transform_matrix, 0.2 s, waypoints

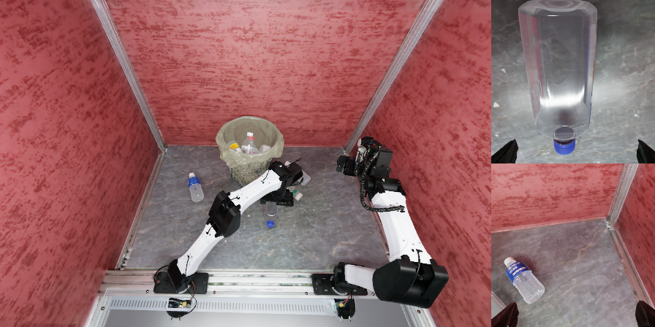R 388 -362 296, 84 -13 -53, -16 -99 0, 89. L 295 -73 103, 3 -4 -100, -11 -99 3, 87. Camera -126 68 903, 63 -1 -77, 1 -100 1
right matrix: 0.525 -0.157 0.837 0.388 -0.081 -0.988 -0.134 -0.362 0.847 0.002 -0.531 0.296; gripper: 0.089
left matrix: 0.993 -0.114 0.025 0.295 -0.113 -0.993 -0.038 -0.073 0.029 0.034 -0.999 0.103; gripper: 0.087

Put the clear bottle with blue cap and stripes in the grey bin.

right matrix: 0.510 -0.168 0.844 0.382 -0.088 -0.986 -0.143 -0.366 0.856 -0.001 -0.517 0.304; gripper: 0.090
left matrix: 0.993 -0.114 -0.017 0.289 -0.114 -0.993 0.007 -0.062 -0.018 -0.005 -1.000 0.100; gripper: 0.088
